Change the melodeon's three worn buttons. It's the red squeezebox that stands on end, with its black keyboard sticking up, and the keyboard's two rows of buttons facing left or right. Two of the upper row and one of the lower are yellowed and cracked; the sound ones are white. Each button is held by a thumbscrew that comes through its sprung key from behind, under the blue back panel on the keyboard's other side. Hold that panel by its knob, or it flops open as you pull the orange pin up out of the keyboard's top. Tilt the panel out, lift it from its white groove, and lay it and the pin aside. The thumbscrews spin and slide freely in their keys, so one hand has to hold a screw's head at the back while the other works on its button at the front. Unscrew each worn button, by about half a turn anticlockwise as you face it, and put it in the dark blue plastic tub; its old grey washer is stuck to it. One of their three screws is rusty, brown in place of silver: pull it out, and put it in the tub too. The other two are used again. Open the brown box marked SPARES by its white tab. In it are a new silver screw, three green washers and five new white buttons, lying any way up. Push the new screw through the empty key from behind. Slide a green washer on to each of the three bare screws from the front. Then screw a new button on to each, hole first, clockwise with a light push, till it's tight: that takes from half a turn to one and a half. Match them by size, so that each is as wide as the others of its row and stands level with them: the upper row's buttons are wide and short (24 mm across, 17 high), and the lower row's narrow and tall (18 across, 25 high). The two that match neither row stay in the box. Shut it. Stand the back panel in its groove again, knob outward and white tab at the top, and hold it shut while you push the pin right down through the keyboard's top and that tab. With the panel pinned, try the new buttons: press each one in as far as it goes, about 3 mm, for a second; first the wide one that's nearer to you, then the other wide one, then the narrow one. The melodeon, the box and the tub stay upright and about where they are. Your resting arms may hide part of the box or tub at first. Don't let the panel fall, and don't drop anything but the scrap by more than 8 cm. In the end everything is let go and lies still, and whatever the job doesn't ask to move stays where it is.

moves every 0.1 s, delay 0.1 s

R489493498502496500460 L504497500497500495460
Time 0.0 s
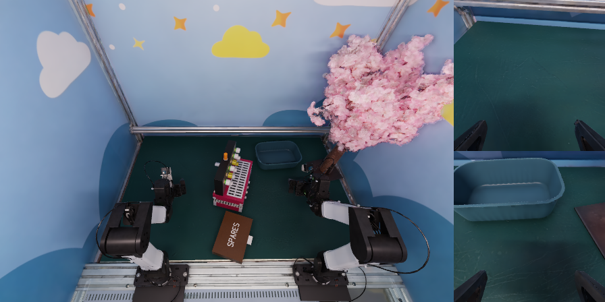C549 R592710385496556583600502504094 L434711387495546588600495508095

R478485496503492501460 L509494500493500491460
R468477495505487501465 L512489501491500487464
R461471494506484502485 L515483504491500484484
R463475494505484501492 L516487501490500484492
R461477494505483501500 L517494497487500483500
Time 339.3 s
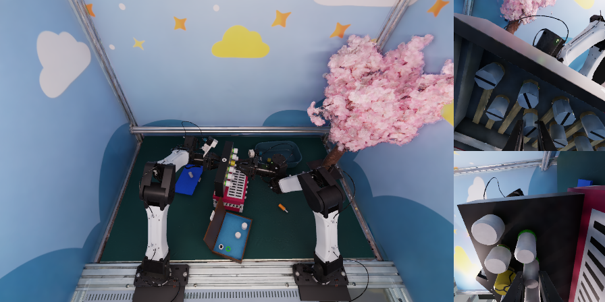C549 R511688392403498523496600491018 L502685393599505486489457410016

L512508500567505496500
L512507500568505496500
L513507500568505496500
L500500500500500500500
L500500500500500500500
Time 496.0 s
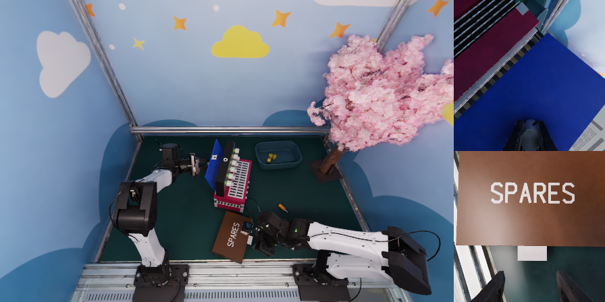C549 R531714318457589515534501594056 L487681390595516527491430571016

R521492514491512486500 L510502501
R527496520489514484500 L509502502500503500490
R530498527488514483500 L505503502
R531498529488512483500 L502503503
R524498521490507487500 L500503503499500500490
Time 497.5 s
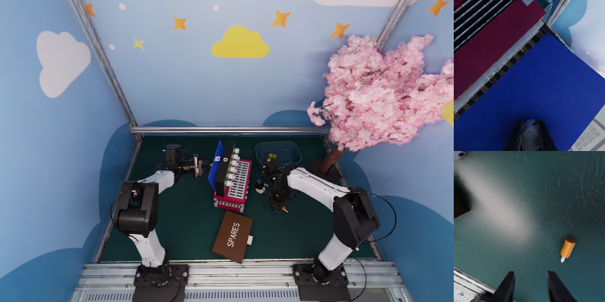C549 R558710353504599491570504571035 L490681389595516525493429571016

R528502513487505486500 L499508497496501499490
R526502510488505487500 L499509498496501499490
R525504505489504488500 L499511499495501499490
R522505500489504488500 L499513500494502499490
R517505498490503490500 L499514500494501499490
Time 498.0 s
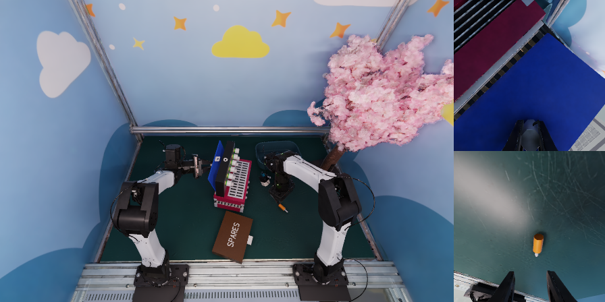C549 R566712360516597480575501566035 L490681389595516526493429571016

R512507496493502493500 L499515501494501499490
R508507494495502495500 L499516501494501499490
R506508494496502497500 L499517502493502499490
R505510494496502497500 L499516502494502499490
R505512493495502497500 L499514501495502499490
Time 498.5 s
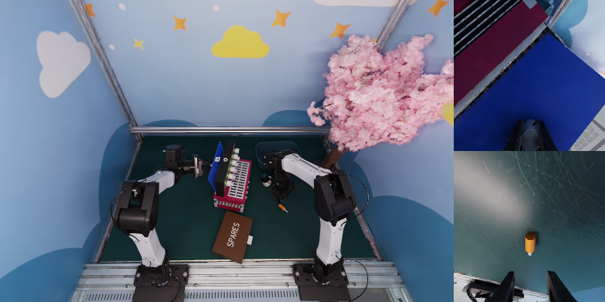C549 R568713360520595477576500565035 L490683389595517525493431572016

R505514494496502497500 L500511501496502499490
R505515495496501498500 L500509501496502499490
R504512495497501498500 L499509501496502499490
R504509496497501498500 L499509501496501499490
R504507496497501498500 L500507500497502499490
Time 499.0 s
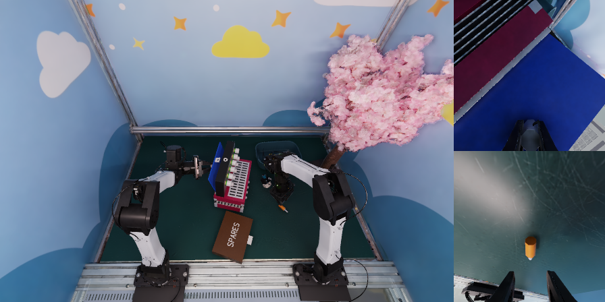C549 R568716360520595476576500565035 L490684389595517525493432573016

R504506495497501498500 L500505500497501499490
R504506495496501498500 L500504499
R504506495496501498500 L500503499
R504505495497501498500 L500503499
R503503496498501498500 L500503499
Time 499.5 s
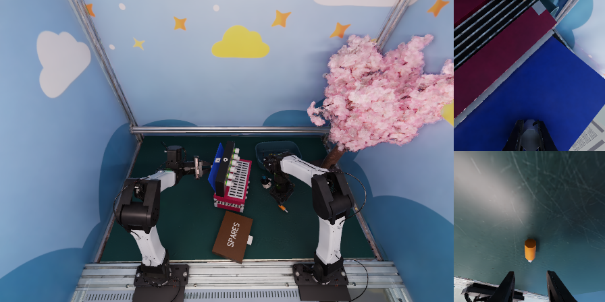C549 R569717360521594474576501565035 L490685389596517524494433574016

R502500497 L500502499
L500502499
L500502499
L500502499
L500502499
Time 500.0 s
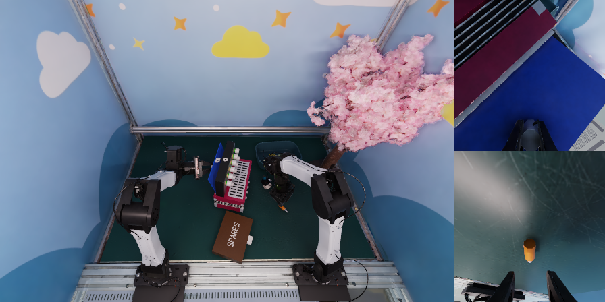C549 R569717359522594474577500564035 L490685389596516523494432573016

L500502499
L500502499
L500502499
L500502499
L500502499
L500502499
L500502499
L500502499
L500502499
L500502499
L500502499
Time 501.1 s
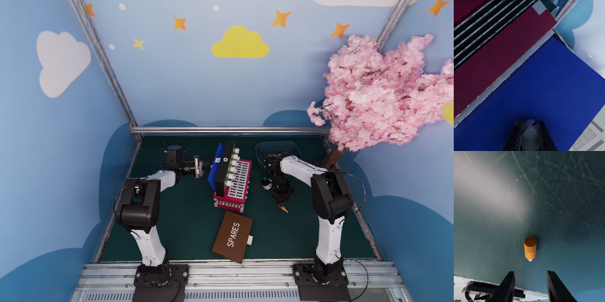C549 R570717359522594473577500564035 L490685389596516523493433574016

L500502499
R499502500 L500502499499500502490
R499503501 L501501499500500504490
R499506501 L503500500502500507490
R499509501 L503499500503500509490
R499513501500501501500 L504499500504499512490
R498516501 L506498499505499513490
R498514501 L505499499505498512490
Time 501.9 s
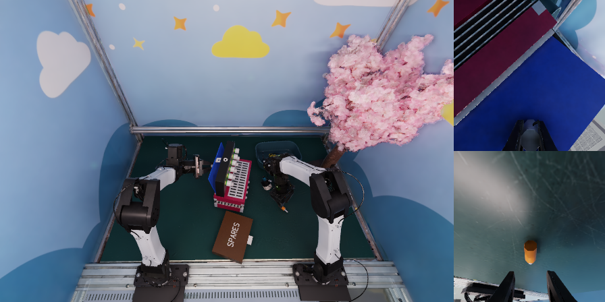C549 R570719358522593472577501564035 L490684389595521522498432574016

R498514502 L505499499506499512490
R498513502 L505499500506499511490
R498513502 L505499500505499511490
R498512502 L504499500505498510490
R498510502 L505499499505498512490
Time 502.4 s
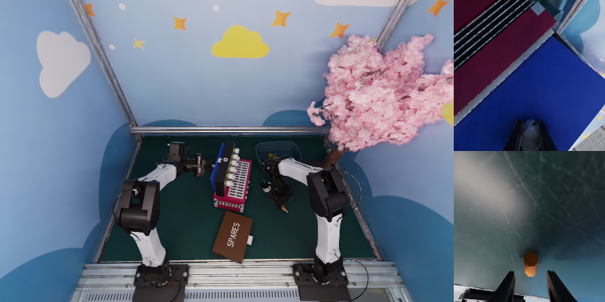C549 R570723358523593472577501564035 L491684389593528522504431572016

R498510502 L506498499506499514490
R498508501 L507498499506499515490
R498507501 L506499499506499515490
R498505501 L505500499506499512490
R498505501 L503500500505499509490
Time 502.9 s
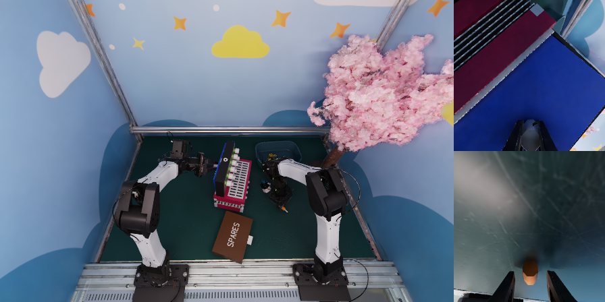C549 R570725359522593472577501564035 L493684388590537523510430571016

R498504501 L502500500505500507490
R498504500 L502500500504500506490
R498504500 L502500500504499506490
R499502500 L501500501504499505490
L500499501503499503490
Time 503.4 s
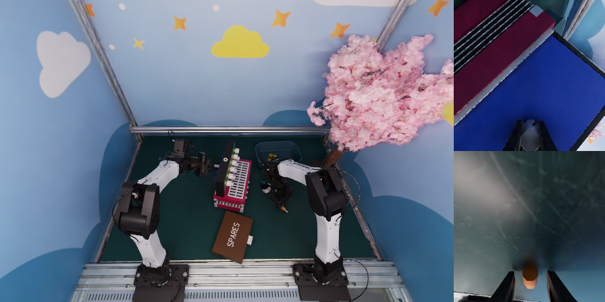C549 R570726359522594473577501564035 L494684388588541525514429569016

hold
L499499502
L499499502
R500500499500500500466 L499499501
R500500499500500500466 L499498501
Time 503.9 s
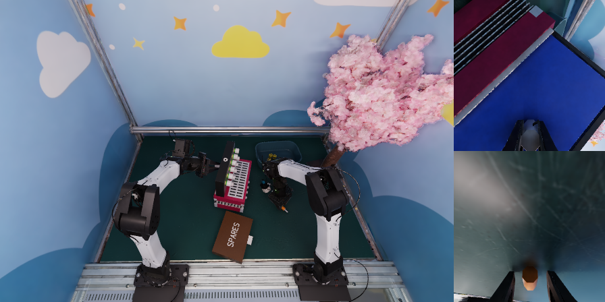C549 R569726359522594473577501564015 L494684388587542525515429568016

R500500500500500500486 L499499501
R500499500500500500488 L499498501
R500500500500500500488 L499498501
R500500500500500500488
R500493500
R500487500
R498474498502499501490
R497462496504499503490
R489451492510496508490
R483445488515494513490
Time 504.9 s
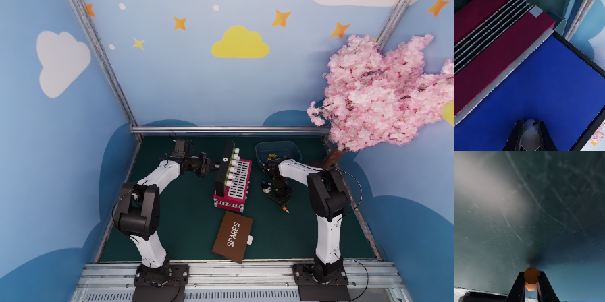C549 R569722358521594474577501564014 L494684388587542525515429568016

R477448483516492516490
R473454483516490518490
R469461490516490520490
R466464495516490522490
R463465501516490523490
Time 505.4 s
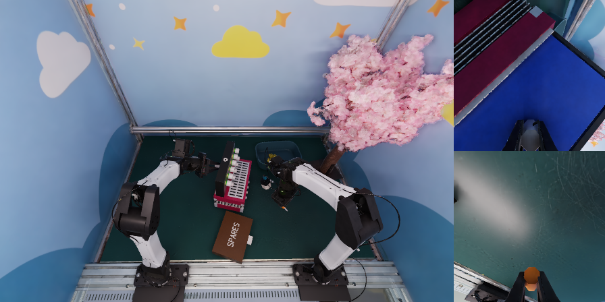C549 R562704352503600494572502570014 L494684388587542525515429568016

R460465504516490524490
R459466507516490525490
R458465509516490526490
R458464513516489527490
R456462516517489527490
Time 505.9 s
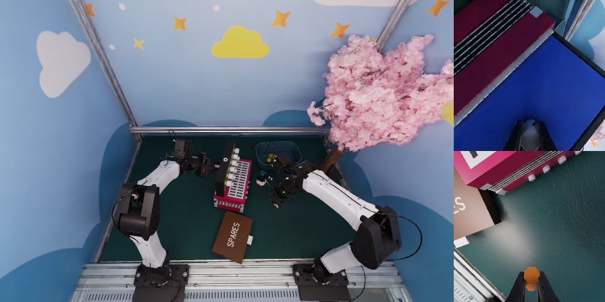C549 R550694352477597508564509576014 L494684388587542525515429568016

R456460519517488528490
R456458520517488528490
R457455523518488529490
R458451526519488529490
R460446530520488530490
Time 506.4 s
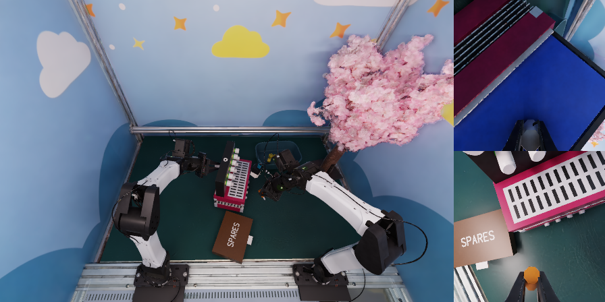C549 R535685358447583516551516584014 L494684388587542525515429568016

R463443533521488530490
R464439537522488529490
R465436540523487529490
R468434540523487527490
R473434538523487526490
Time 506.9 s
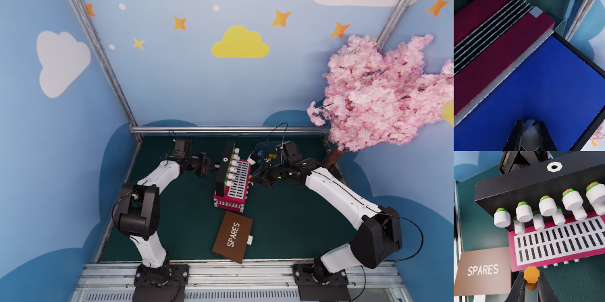C549 R525672370423561521538517591014 L494684388587542525515429568016

R478436534522488523490
R481439530522489521490
R485445524520490518490
R488449520519492515490
R492459514515494511490
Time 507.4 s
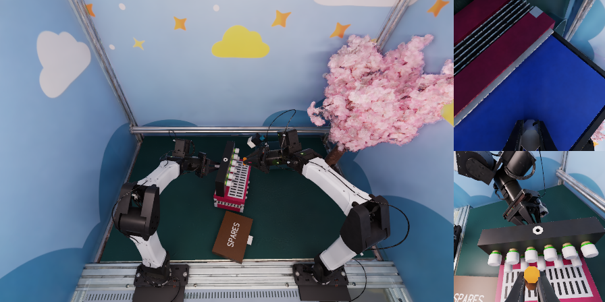C549 R519661380412542521528511595014 L494684388587542525515429568016

R494466509513495508490
R495473505511496506490
R496476504510497505490
R497477505510498505490
R497478505510498505490
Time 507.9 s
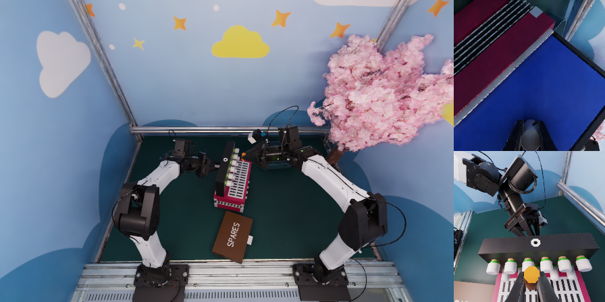C549 R518656382409537520524508597014 L494684388587542525515429568016

R498480504509499504490
R499486503506499502490
R500492501503500501490
R500497500
hold
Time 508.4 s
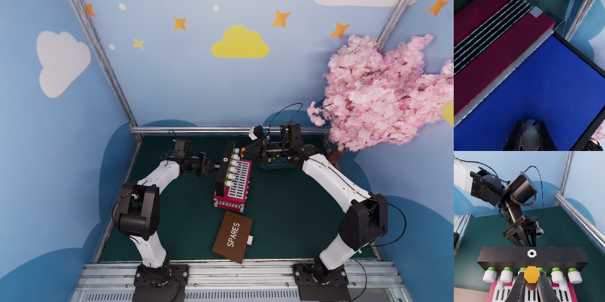C549 R517651384408532521523501597014 L494684388587542525515429568016

R501502499
R501503499
R501503499
R501503499
R501502499
R501502499
R501503499
R501502499
R501503499
R501502499
R501502499
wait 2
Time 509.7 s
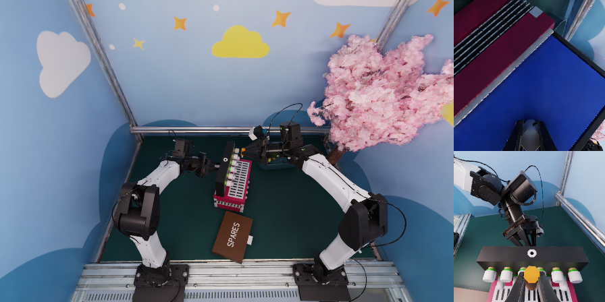C549 R517651384408532521523502597014 L494684388587542525515429568016

hold
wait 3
R487499503
R474499507
R463499511
R456498514
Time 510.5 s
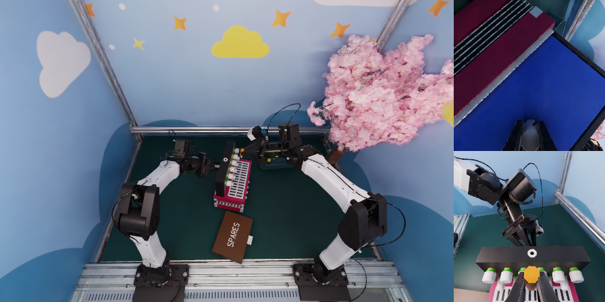C549 R513652384408533521523502597014 L494684388587542525515429568016

R461499516
R468499516502502502490
R479496513503502502490
R484499511503501502490
R486502510503501502490
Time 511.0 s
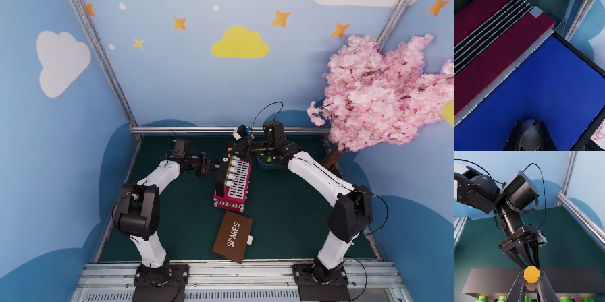C549 R503653386408534521524503597014 L494684388587542525515429568016

R487503509502500502490
R488506507
R490509506
R491512505
R491514505
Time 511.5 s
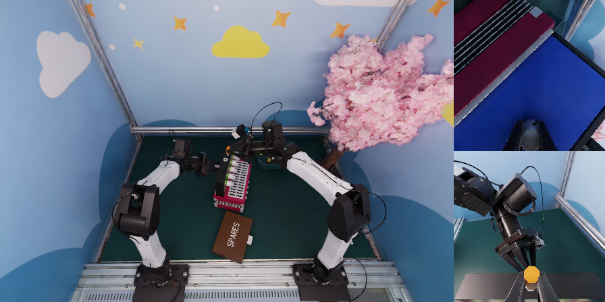C549 R502653387408532523524501597014 L494684388587542525515429568016

R491516504
R491515504
R491515504
R491512504
R491509504
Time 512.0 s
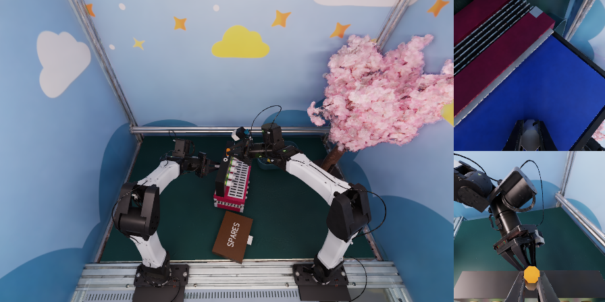C549 R502656387408532523524501597014 L494684388587542525515429568016

R491508504
R492509503
R492509503
R493508503
R495505502
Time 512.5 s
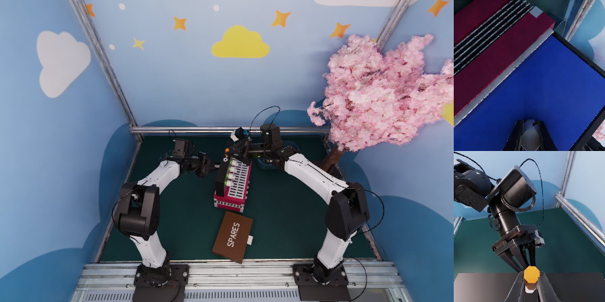C549 R501658388408532522524501597014 L494684388587542525515429568016

R498501501
R500498500
R500498500
hold
hold
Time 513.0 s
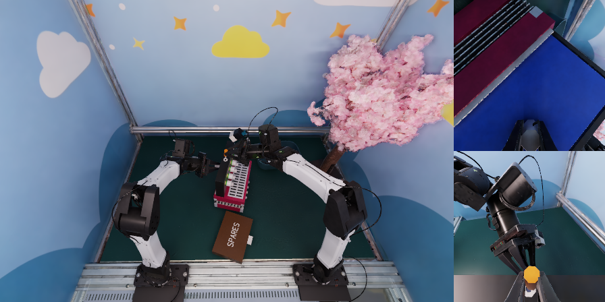C549 R500659389408532522524501597014 L494684388587542525515429568016

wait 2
R500500499
R499502499500500498490
R499503498
R499503498501499497490
R499503498
R500504499
R500504500500500498490
R500505500
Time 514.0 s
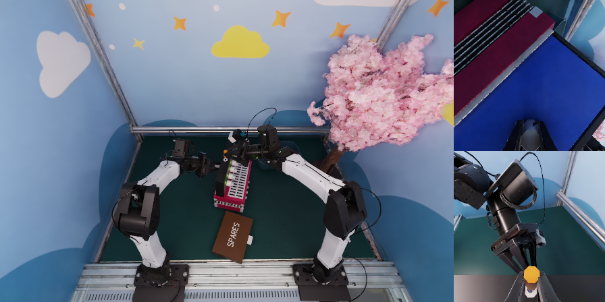C549 R500659388408533522524501597014 L494684388587542525515429568016

R500507500499499498490
R500508499498499497490
R500510499498499497490
R500509499
R500506500
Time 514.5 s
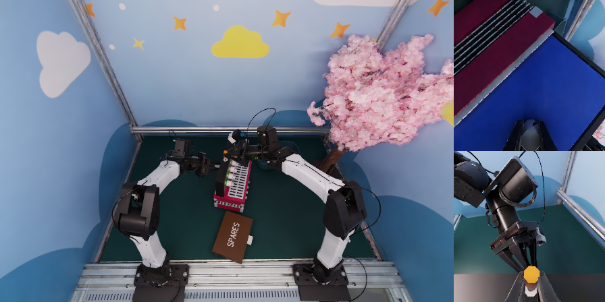C549 R500661388409534522524502597014 L494684388587542525515429568016

R500505500
R500505500
R500504500
R500504500
R500503500
hold
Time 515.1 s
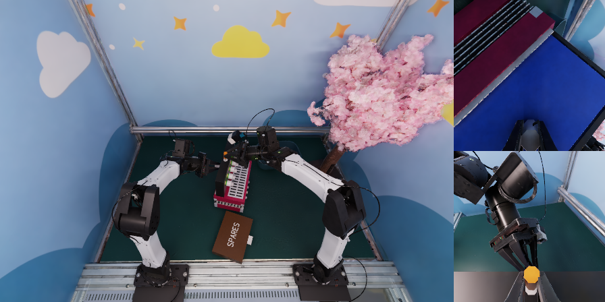C549 R500663388409536521523503597014 L494684388587542525515429568016

R500497500
R500496500
R500496500
R500497500
R500498500
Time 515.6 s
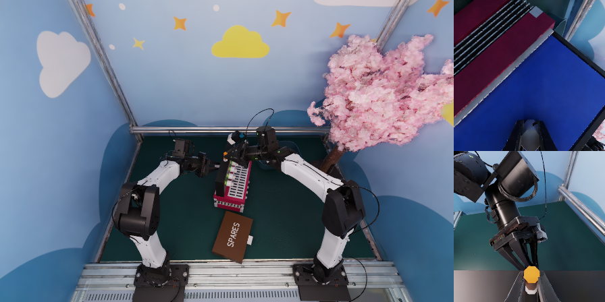C549 R500662388409537521523502597014 L494684388587542525515429568016

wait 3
R500500500
R500502500
R501506500
R501509500
R501509500
R502512499
R502514499
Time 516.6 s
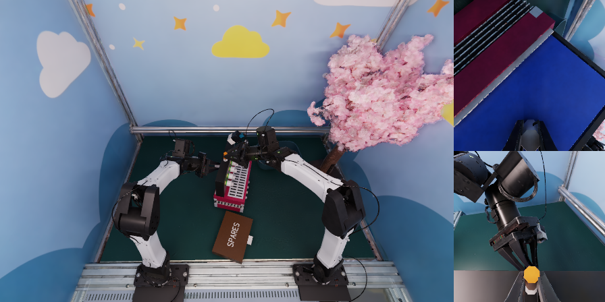C549 R500663388409536521523502597014 L494684388587542525515429568016

R502513499
R502512500
R502511500
R502511499
R502510499
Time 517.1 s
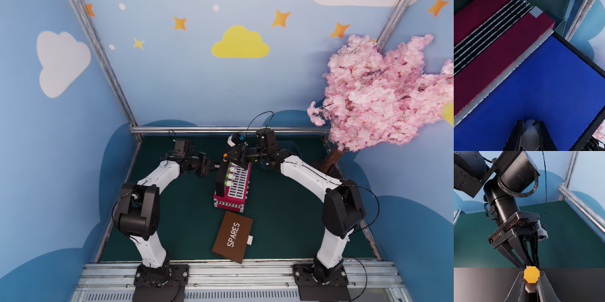C549 R500665388409536521523501597014 L494684388587542525515429568016

R502509499
R503509499
R502509499
R502509499
R502509500
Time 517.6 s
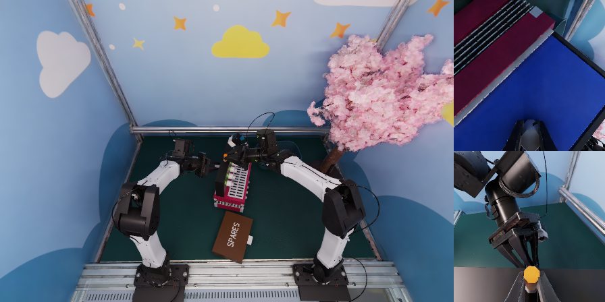C549 R500665388408534520522501598014 L494684388587542525515429568016

R503509500498502498490
R502508499498501498490
R502508499497501498490
R502508499497501498490
R502508499497501498490
